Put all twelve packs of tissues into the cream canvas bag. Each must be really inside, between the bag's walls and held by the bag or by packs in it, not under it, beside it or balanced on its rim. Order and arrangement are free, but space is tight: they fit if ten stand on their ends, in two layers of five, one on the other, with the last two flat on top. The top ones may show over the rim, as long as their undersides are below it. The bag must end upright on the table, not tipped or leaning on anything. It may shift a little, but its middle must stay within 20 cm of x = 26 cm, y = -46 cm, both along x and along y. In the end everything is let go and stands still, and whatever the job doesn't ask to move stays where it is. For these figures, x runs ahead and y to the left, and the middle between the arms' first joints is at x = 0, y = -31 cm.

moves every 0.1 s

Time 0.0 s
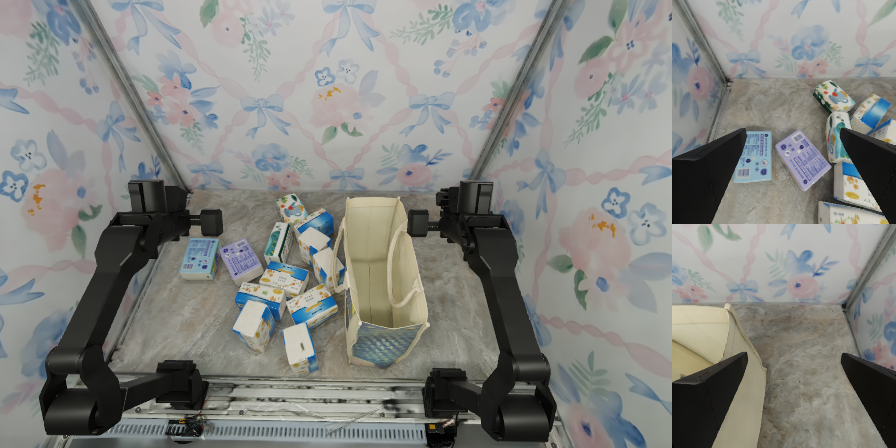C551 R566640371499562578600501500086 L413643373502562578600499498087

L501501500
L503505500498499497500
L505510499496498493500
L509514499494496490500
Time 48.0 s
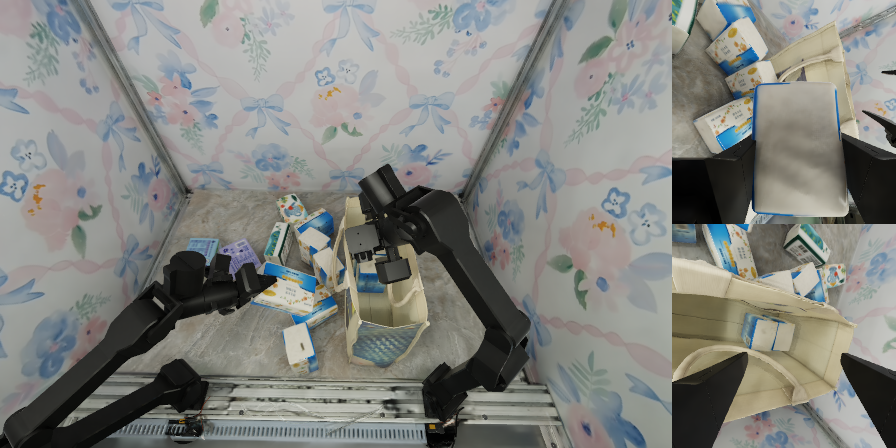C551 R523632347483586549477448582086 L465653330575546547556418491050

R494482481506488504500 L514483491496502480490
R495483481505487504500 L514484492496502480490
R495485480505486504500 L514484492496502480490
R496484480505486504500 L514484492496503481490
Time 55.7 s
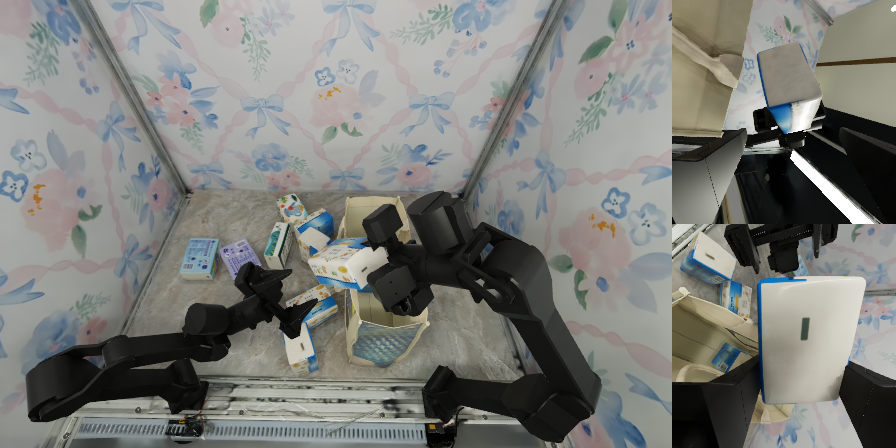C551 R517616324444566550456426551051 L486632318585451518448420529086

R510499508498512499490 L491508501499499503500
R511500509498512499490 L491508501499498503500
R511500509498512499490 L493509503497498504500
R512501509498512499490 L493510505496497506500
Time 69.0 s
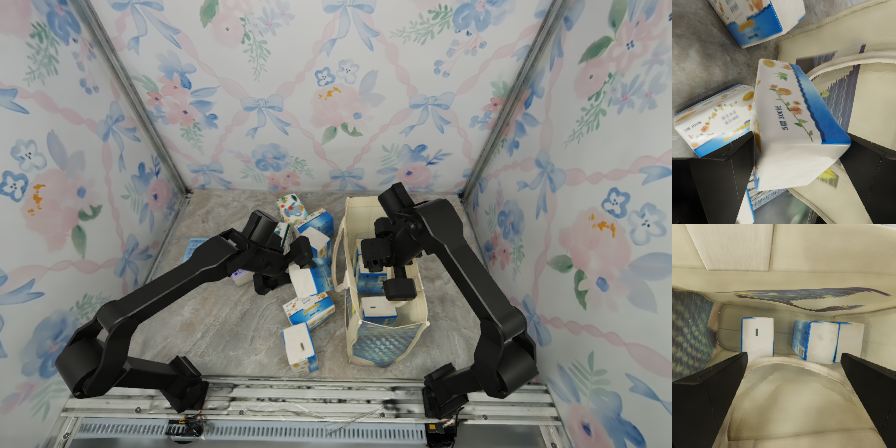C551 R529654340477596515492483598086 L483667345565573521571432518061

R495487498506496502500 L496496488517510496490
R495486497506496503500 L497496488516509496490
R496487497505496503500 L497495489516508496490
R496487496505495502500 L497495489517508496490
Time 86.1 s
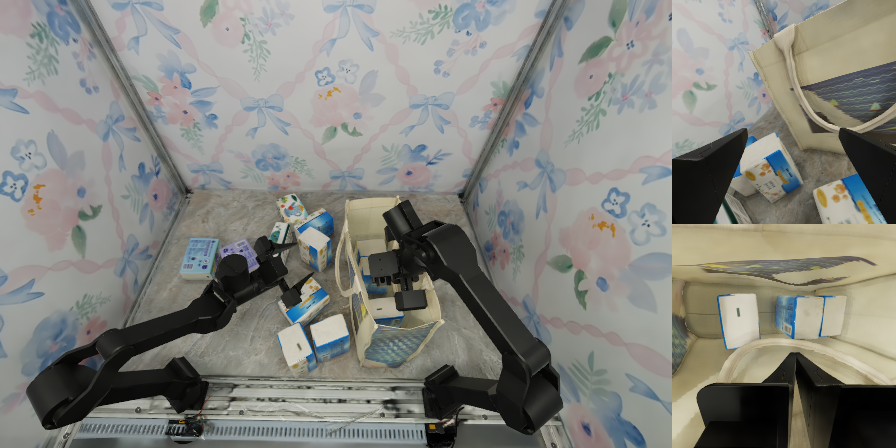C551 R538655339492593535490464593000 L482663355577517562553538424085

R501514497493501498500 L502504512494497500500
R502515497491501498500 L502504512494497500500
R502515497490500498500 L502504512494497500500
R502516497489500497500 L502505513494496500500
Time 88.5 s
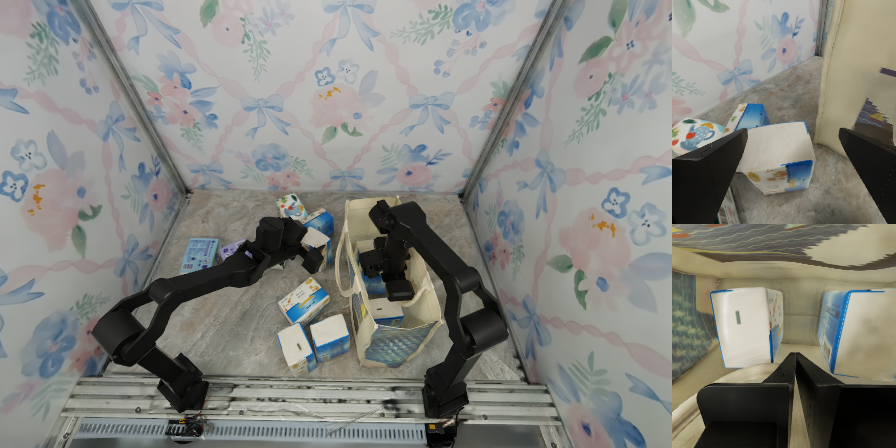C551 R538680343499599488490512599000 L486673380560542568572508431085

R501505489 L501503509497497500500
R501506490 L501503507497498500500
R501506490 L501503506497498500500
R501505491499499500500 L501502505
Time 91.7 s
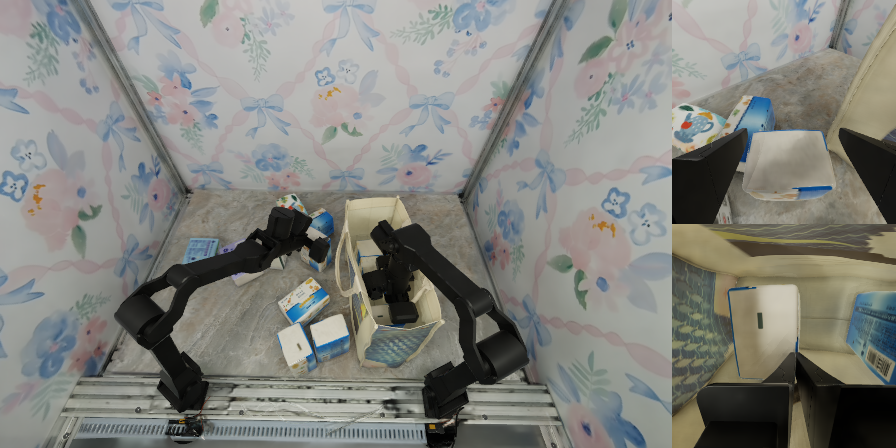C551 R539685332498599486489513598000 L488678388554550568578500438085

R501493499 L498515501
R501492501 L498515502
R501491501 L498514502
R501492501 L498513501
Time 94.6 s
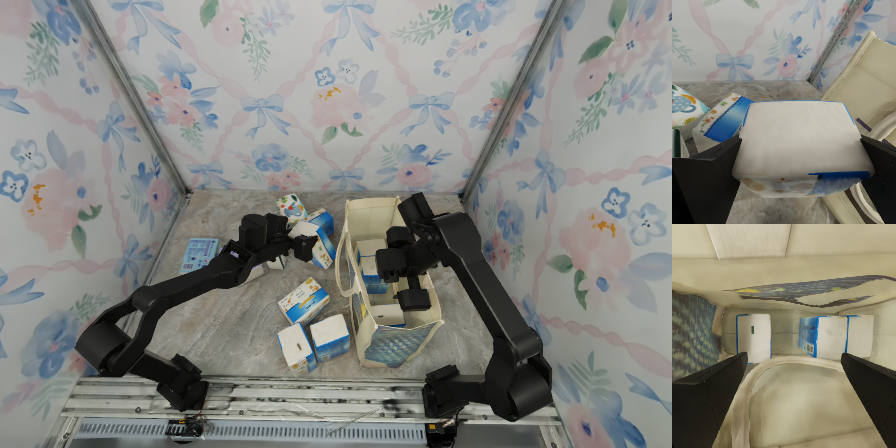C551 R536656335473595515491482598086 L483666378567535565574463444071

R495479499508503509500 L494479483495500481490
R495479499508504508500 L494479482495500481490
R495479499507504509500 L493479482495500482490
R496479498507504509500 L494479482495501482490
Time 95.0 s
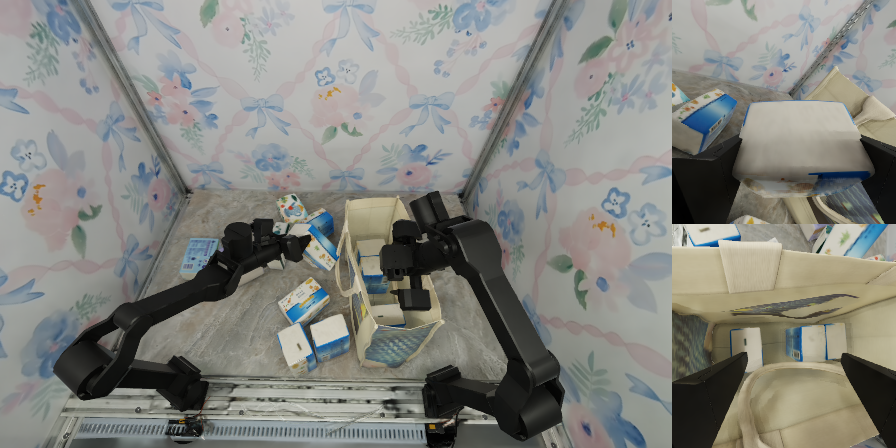C551 R534647335462588528499470595086 L480658370575521563560439449071

R496479497507504510500 L494479482495502481490
R496481497507504509500 L494479482494502481490
R496483497506504509500 L495479482494502481490
R497484497505504509500 L496479482495502481490
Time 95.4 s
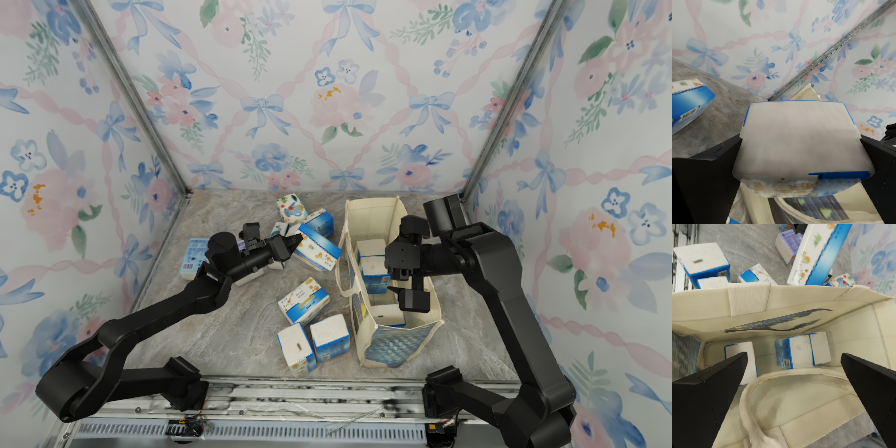C551 R532640334454580538509461592086 L478651363579507561542421455071

R497483497505505509500 L496479482495503481490
R497483497505505509500 L497479482494504481490
R497483496505504510500 L498478483494504481490
R497484496505504510500 L500478484494505482490
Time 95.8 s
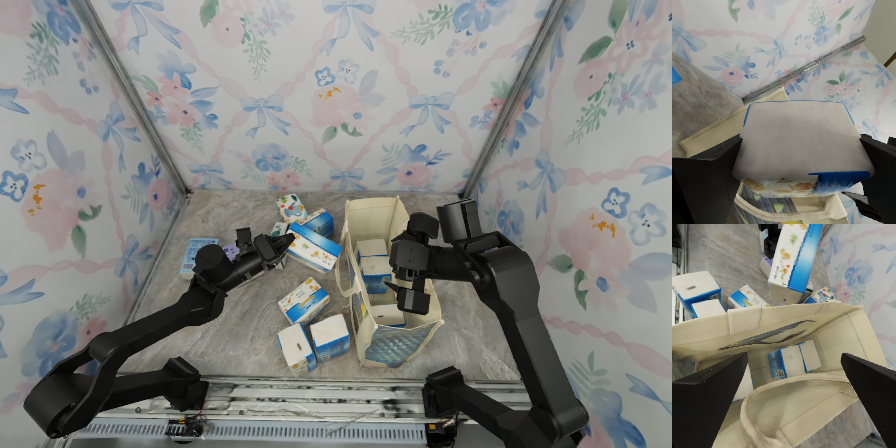C551 R531633333447570547520457588086 L478644357581492558518409462071

R497484496505504510500 L502478484494507482490
R497484496504504510500 L505478486494508482490
R498484496504504510500 L507478487495508482490
R498484496505504510500 L511478490495509483490
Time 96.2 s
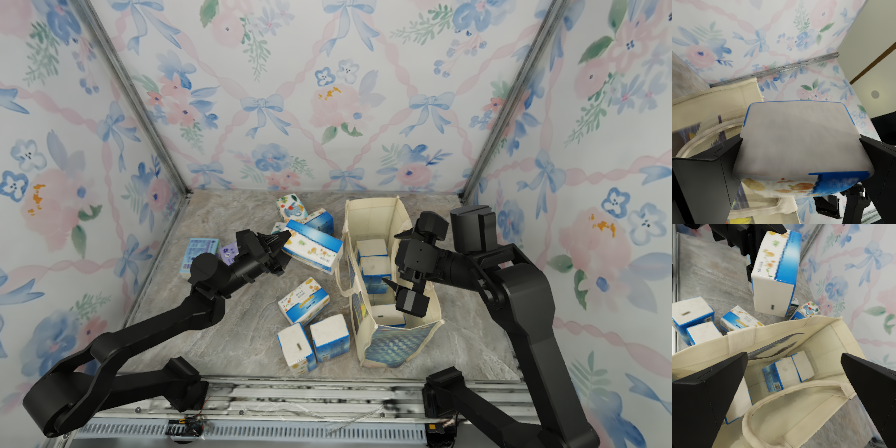C551 R530627331441561554530455584086 L480637352583479552495405469071

R498484496505504510500 L514479492495509484490
R498483496504504511500 L521479494496510485490
R499483496504504512500 L525478496497510485490
R499487497503503508500 L521482498499508489490
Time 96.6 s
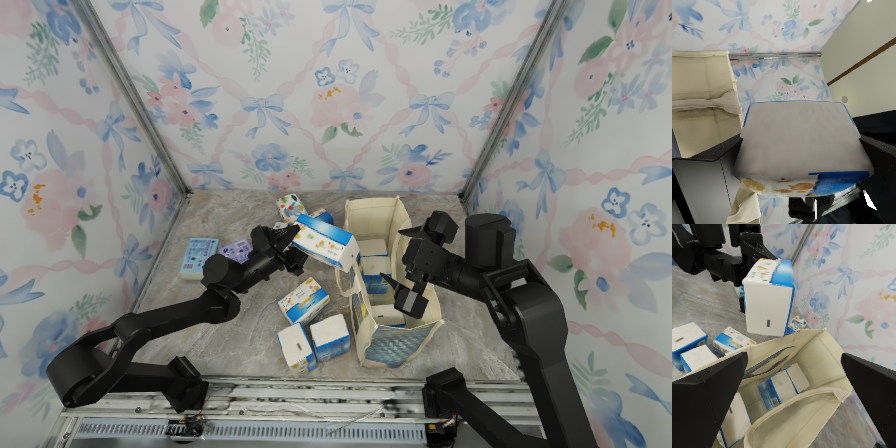C551 R529620330436546562543455578086 L489630350583464542470407479071

R499493498502502505500 L515486499500505493490
R500495498502501503500 L512489500500504495490
R501496499501501503500 L512488499499504494490
R500495499501501503500 L511489499499504494490
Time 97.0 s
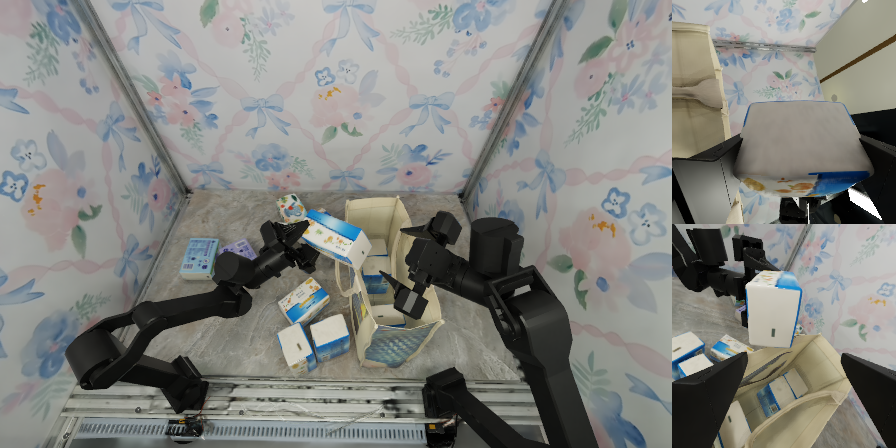C551 R529617329435542564546455577086 L495627350583459538463409482071

R500496499501501503500 L510490500500504495490
R499496498501501503500 L510490500501503496490
R500498500 L506492499501502497490
R500498500500501502500 L505492499500502497490
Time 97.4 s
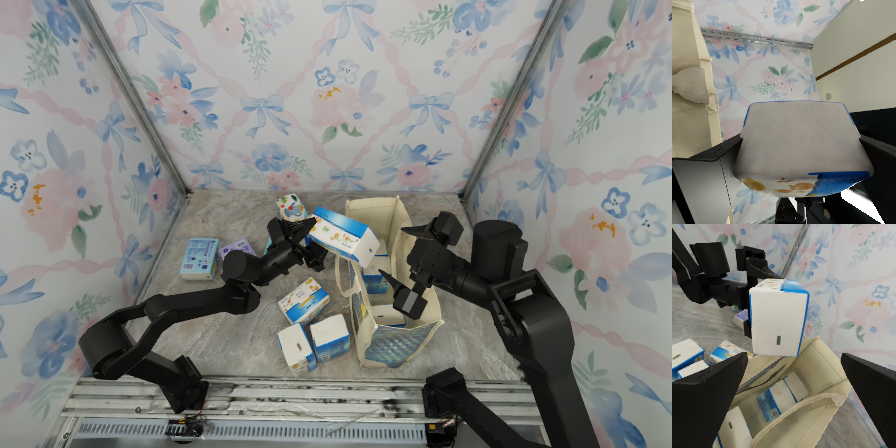C551 R529616329435539565549456575086 L499625350582455536458410484071

R500497500 L506492500500502497490
R500498499501500502500 L506491500501502497490
R500497499 L505493499501502497490
R500498499 L505493500501502497490
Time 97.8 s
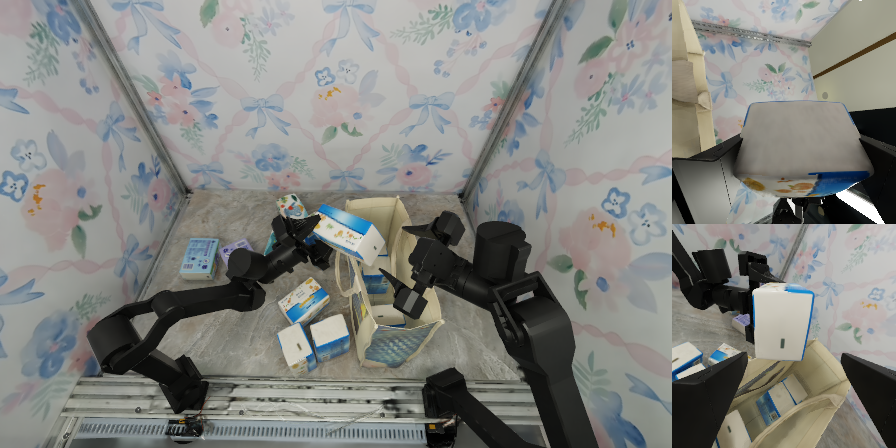C551 R529615329434537566550456575086 L502623350582453534455412486071

R500498499501501501500 L504493500500502497490
R500498500 L503493499500501497490
R500499500500501502500 L503493499
R500499499 L503493500501501498490
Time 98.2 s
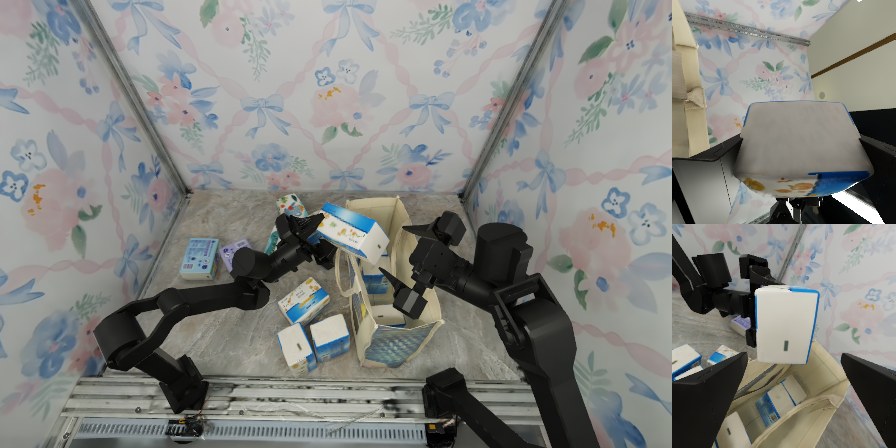C551 R529614329435536567551456574086 L503622350581452533453413488071

R500499499 L503493500501502498490
R500499500500500501500 L503494500
R500498500 L502493499501501497490
R500499500501500501500 L503494499
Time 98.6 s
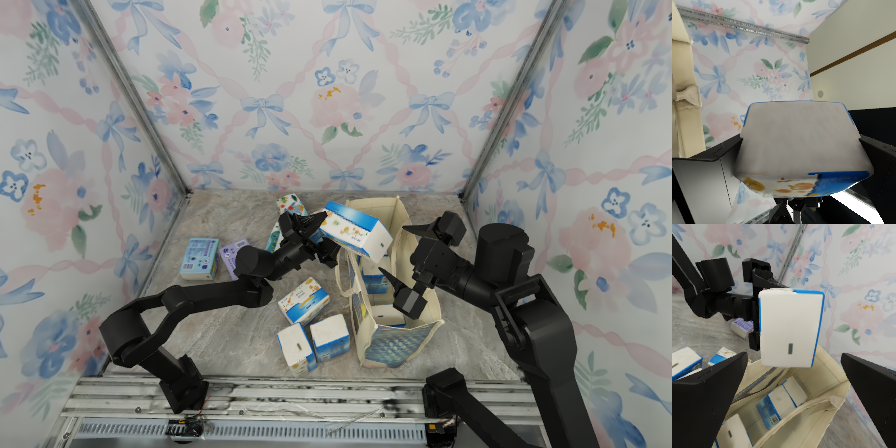C551 R529614328434535567552457574086 L505621350581450531451414488071

L503494500501501498490
R500499499500500501500 L502493499
R500499499500500501500 L502495500500501498490
R500498500 L503494499500501497490
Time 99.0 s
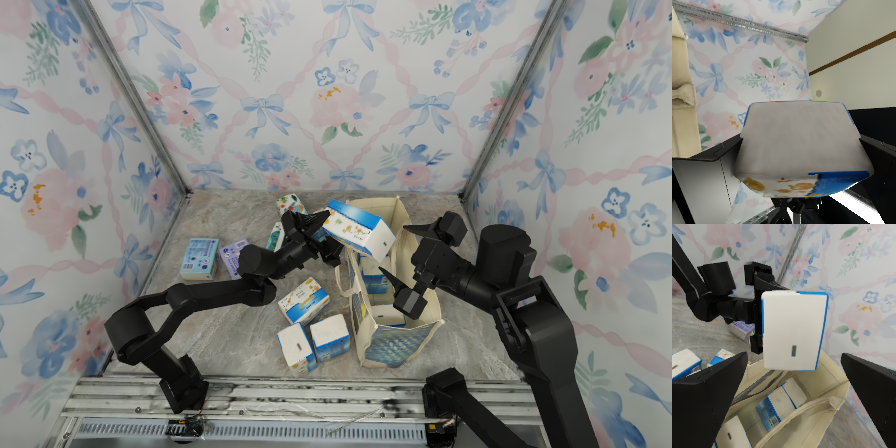C551 R529613328434533567553457573086 L507620351581449530450414489071

R500499500500501501500 L502494499
L500495499
L499496499
L499497499
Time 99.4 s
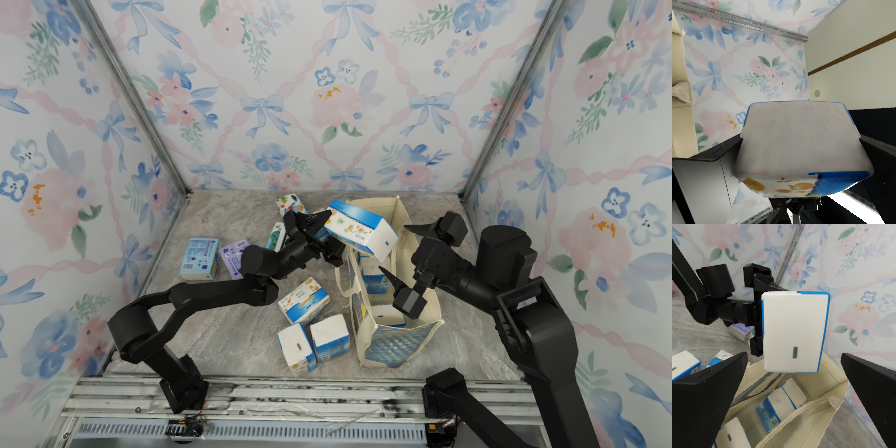C551 R529613328434533568554457573086 L508620351580448530449415490071

L498495499
L498496500
L499497500
L500498498
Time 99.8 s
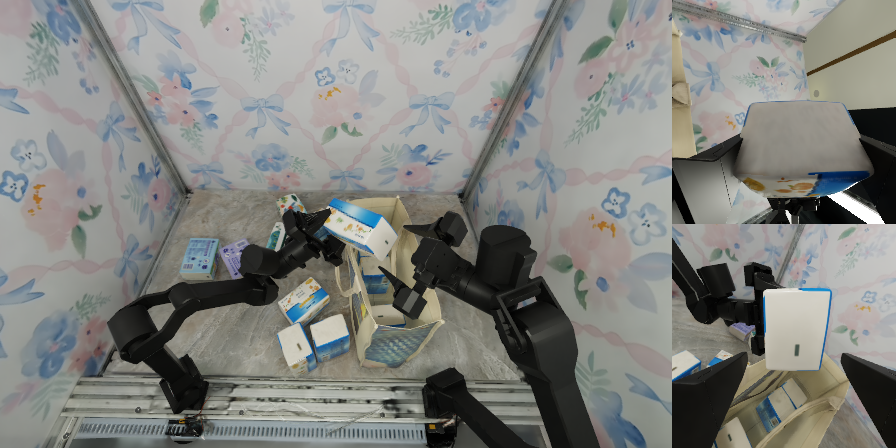C551 R529613328434533567553458573086 L507619351580448530448415489071

hold
hold
hold
hold
R496501504
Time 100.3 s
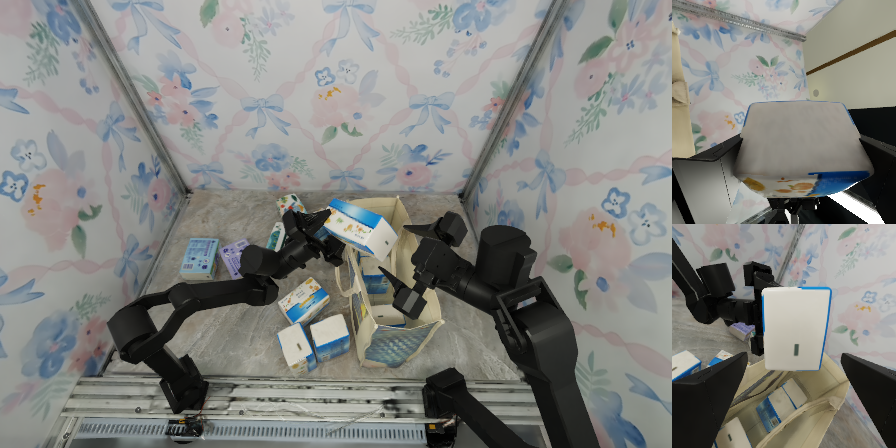C551 R528613328434533567553457573086 L507619350580448530448415489071

R492503509
R491505511500499501500
R491505511
R491505511
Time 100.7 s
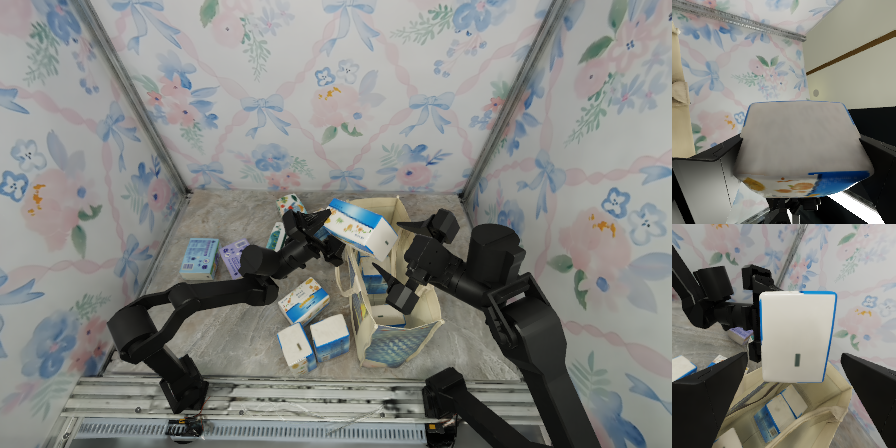C551 R525614331432530567553457573086 L507619350580448530448415489071

R490505511
R491505511
R494503507
R498501503500500500460
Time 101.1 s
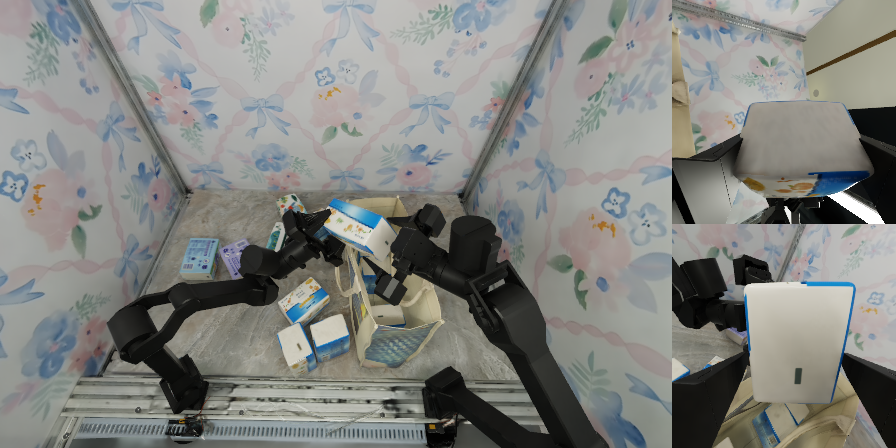C551 R522616336433532567553458573078 L507619350580448530448415489071

R500501501500499500460
R500500500500499500460
R500500500500500500460
R500499500500501500460
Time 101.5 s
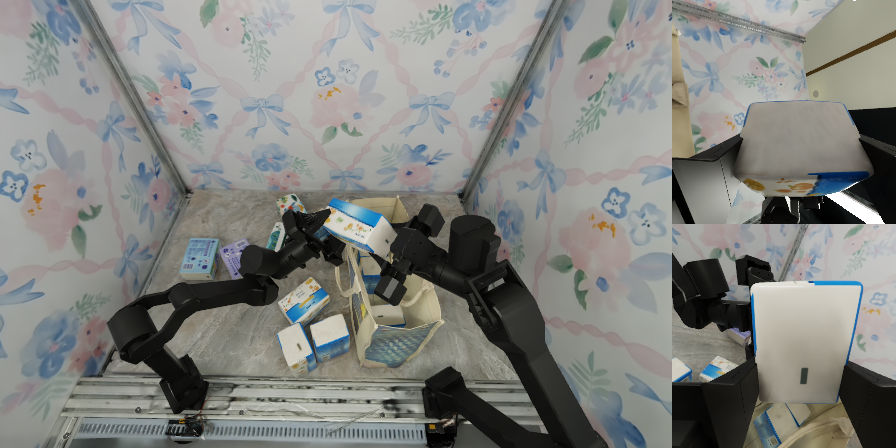C551 R522617336432532566552458574051 L507619351580447530448415489071

R500500500500500500460
R500500500500500500460
L500500501500501500515
L500500500500501500515
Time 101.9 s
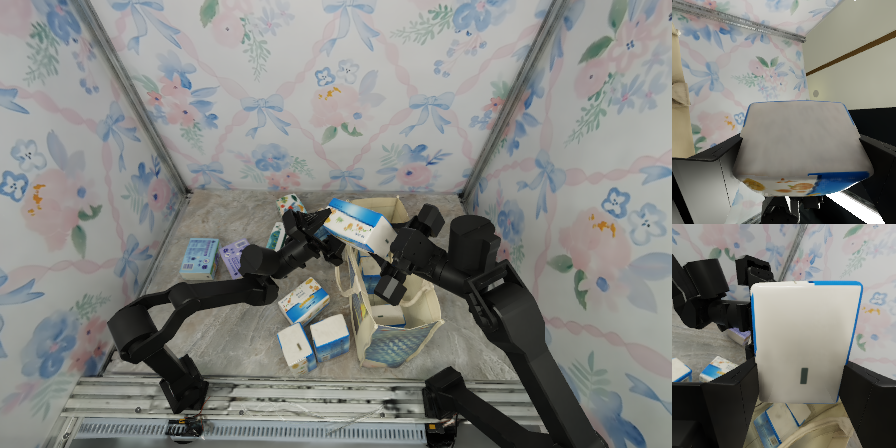C551 R522617336432532566552458574051 L507619351580447530448415489072

L499500500500500500514
hold
hold
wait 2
L495503499
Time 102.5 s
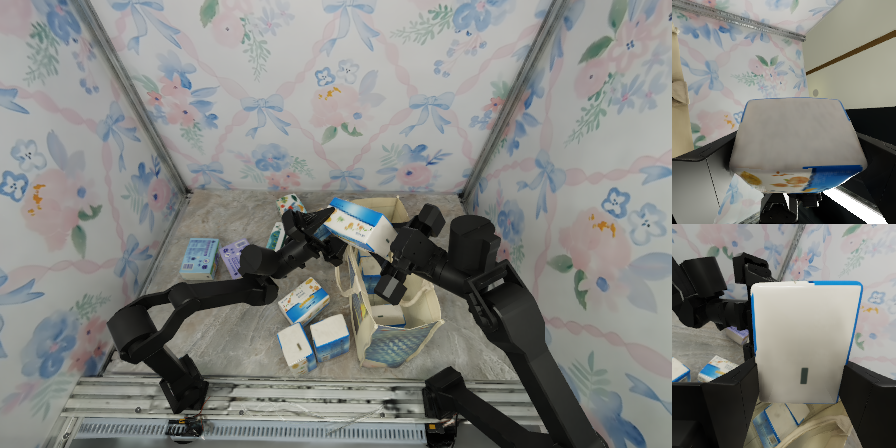C551 R522617336433533567553458574051 L507619350580447529448415490085

L491506497
L489509497
L488510497500499501500
L488510497
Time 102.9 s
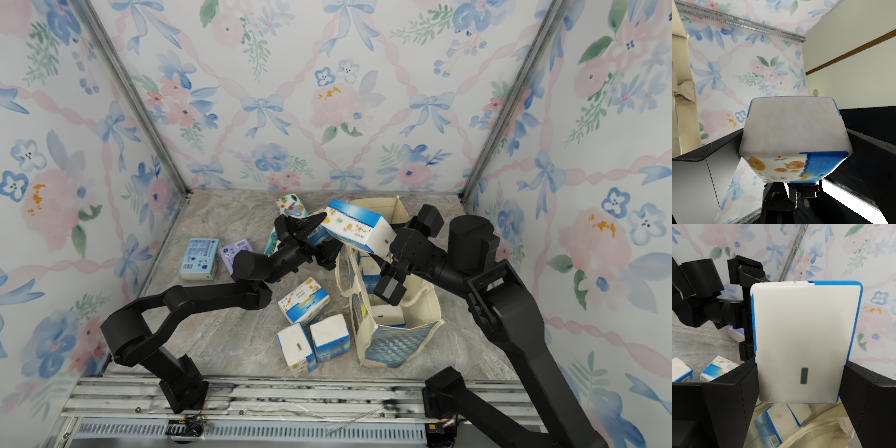C551 R522617336432533566552458574051 L503622349580448530448415489085

L488509497
L488509497
L491507497
R504501500500501496490 L494508503501498504500
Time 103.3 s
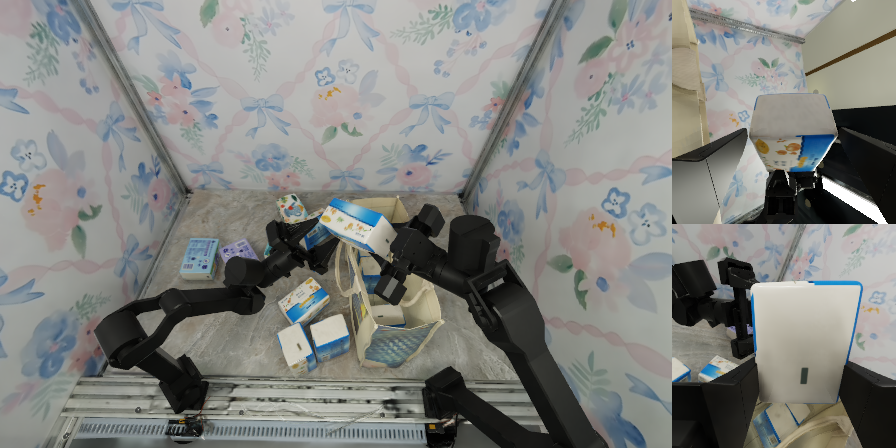C551 R522617336433533567553458574051 L498625348580448530449415489085

R508503501499502492490 L495508508502495507500
R510505501499503490490 L494510511502494508500
R507505501499502492490 L496507507502495505500
R507505500499502492490 L498506509502495506500
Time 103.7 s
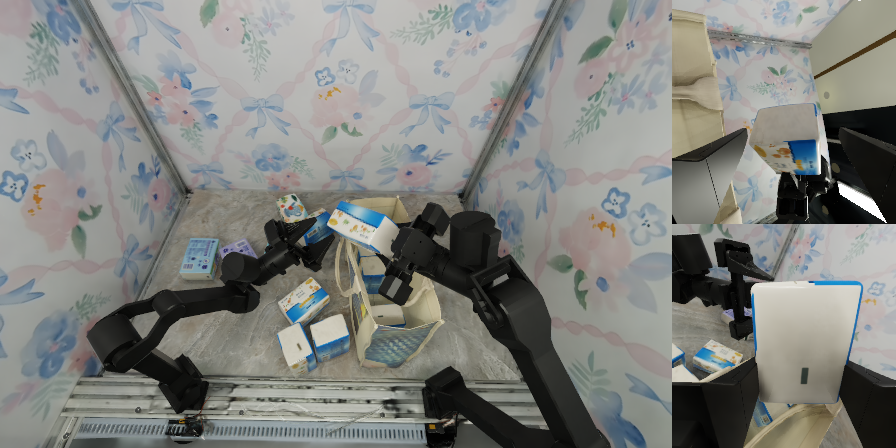C551 R526618336440541568550453573051 L496628352582455534458411483085

R509505501499502491490 L500506511502495508500
R510506501498502489490 L500507515502494509500
R507505501499502492490 L500504510502496506500
R507506500498502492490 L501503510502496506500
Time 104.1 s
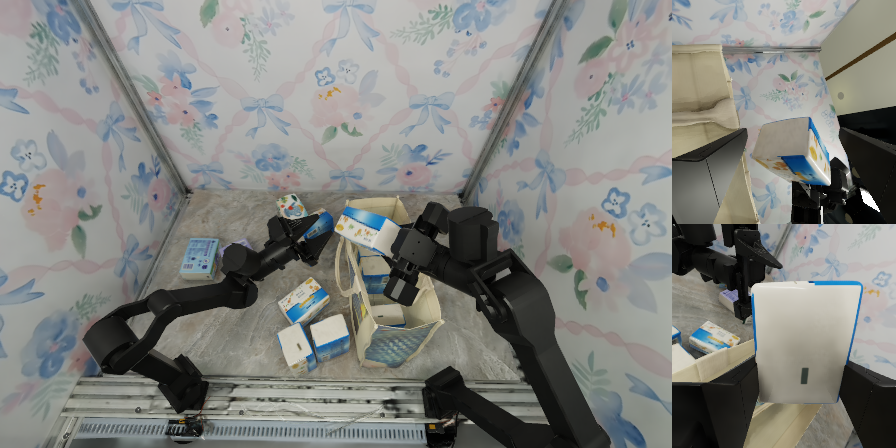C551 R529620336446549569546448572051 L496630356584462539468408478085

R510507501498502489490 L502503512503495507500
R511508501498501489490 L502504513502495507500
R510509501498501489490 L502504513503495508500
R510510501497501488490 L502505514502495509500
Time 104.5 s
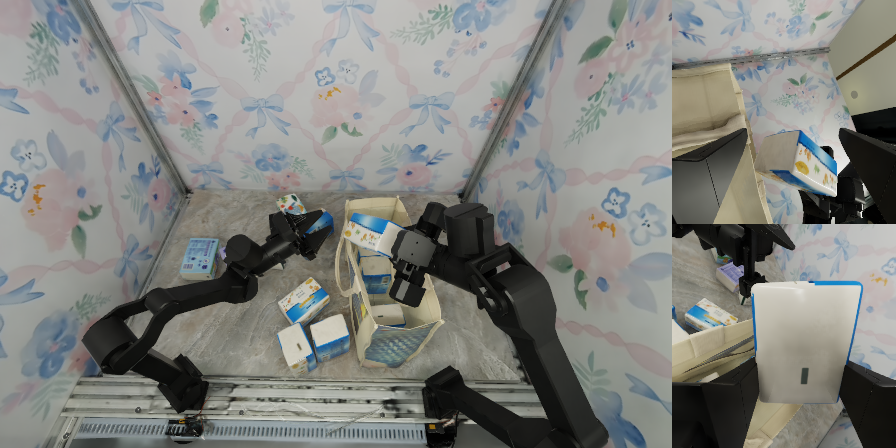C551 R533623337456558568539444573051 L497632361585470543480406473085

R509510501497501488490 L502505514502495508500
R508511501497499489490 L503504513502496508500
R506513500497498489490 L503503514503496509500
R507514500496499488490 L503504514503496510500
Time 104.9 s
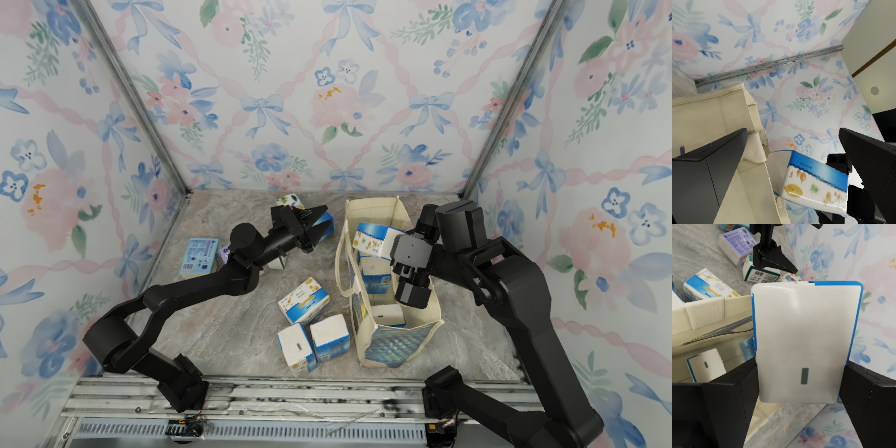C551 R536627337466568565529441576051 L498633367586478547493405468085

R505511500497499491490 L501503511502497507500
R504510500497499493490 L501504511502497506500
R503512500496498492490 L502505513502497508500
R503515500495497491490 L503505515502496509500
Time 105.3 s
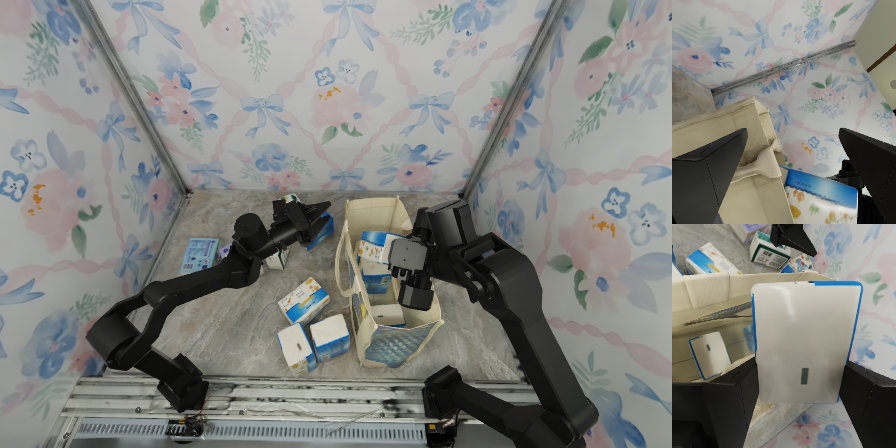C551 R538632337473574561521442579051 L499635372586486550505406465085

R502511500497498493490 L502503511502497507500
R501511500497498493490 L501503511502498507500
R501514500496497493490 L501505513502498509500
R502517500495496492490 L501506515502497510500
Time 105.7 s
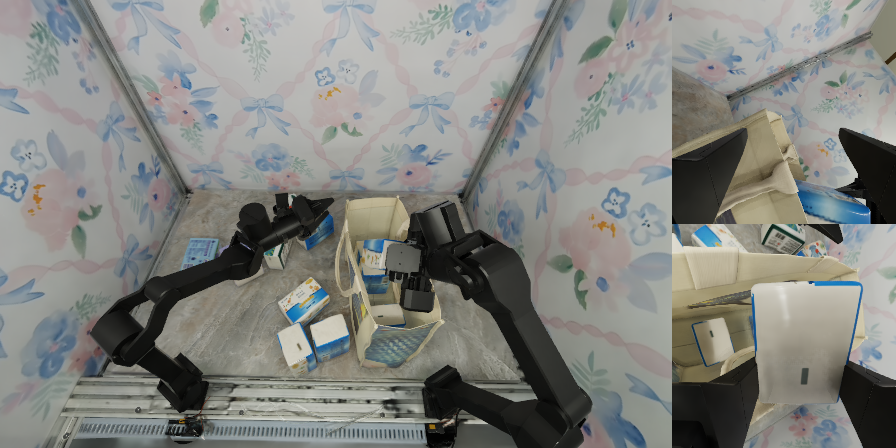C551 R539636337478579557513444582051 L499636377585494552517409463085

R501513499496497494490 L501505510501498507500
R501511499496498494490 L502504510502499507500
R500513500496498494490 L501505512502499509500
R500515500495497494490 L501505515502498510500
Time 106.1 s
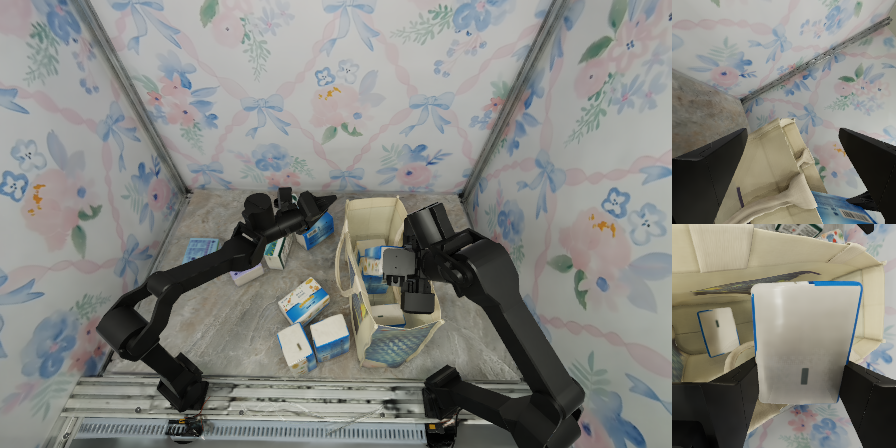C551 R539641336483584552505448585051 L499638381584503554528412461085

R500514500495496494490 L501506513502498509500
R501514500495496495490 L500506513502499509500
R501515499495497495490 L500507514502499510500
R500516500495497494490 L500507515502499511500
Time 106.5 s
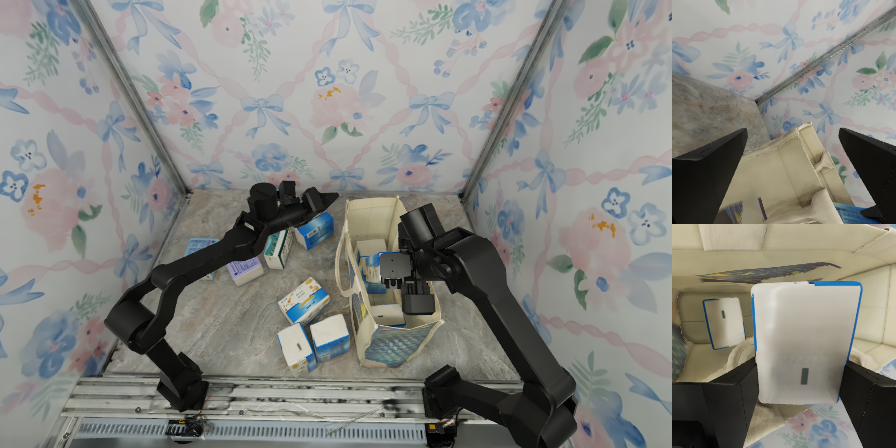C551 R540647336486588546498453588051 L500641386582512555540418459085

R499514500495497495490 L500507513502499510500
R500514499494497496490 L500507512502500510500
R500515499493497496490 L499508513502500510500
R500515499493497495490 L499508513502500510500
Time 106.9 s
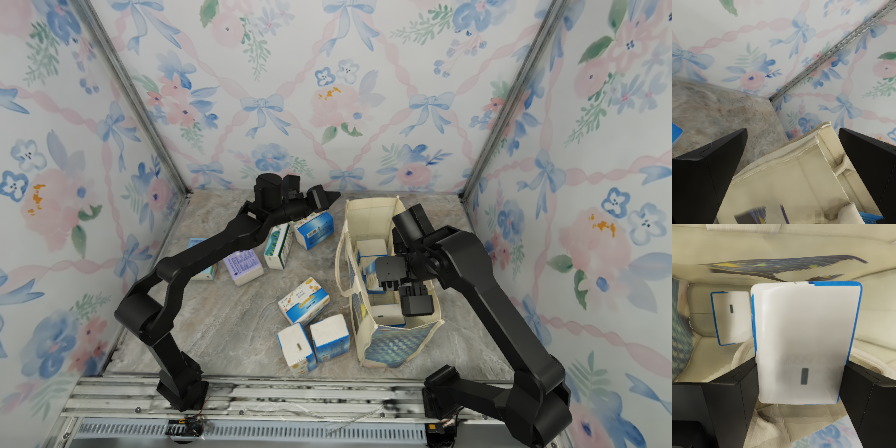C551 R540651336490591540493460591051 L499643391581521555549425457085

R499514500494498496490 L499508512501500509500
R500514500494499497490 L498508511501501510500
R500514501493499497490 L498510511502502510500
R500514501492499497490 L498510512502502511500
